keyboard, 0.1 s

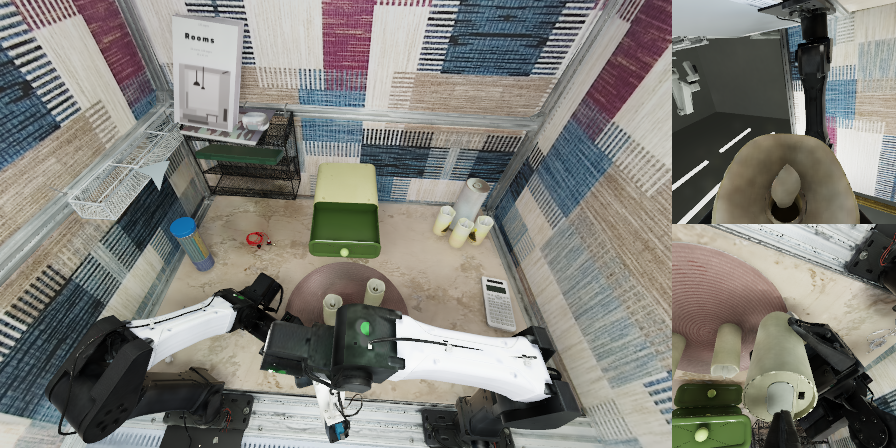R -33 558 165, -25 92 30, -94 -16 -30, 0. L -51 649 193, 86 5 -50, 50 -13 85, 52. Camera 817, 1 75 66, 100 -1 0

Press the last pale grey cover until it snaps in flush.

R> f1 L> s1 x41
